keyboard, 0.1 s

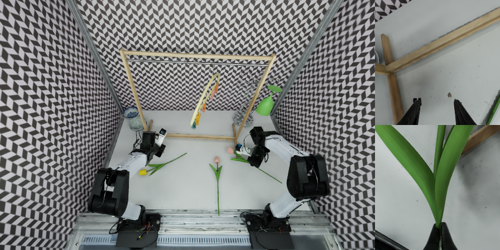R 360 829 383, 2 100 -6, 60 4 80, 4. L -166 806 493, 16 72 67, 87 21 -44, 46. Camera 902, 0 78 62, 100 0 0

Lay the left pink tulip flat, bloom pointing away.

R> d6 e4 x4 L> d4 f2 s5 k3 e2 j2
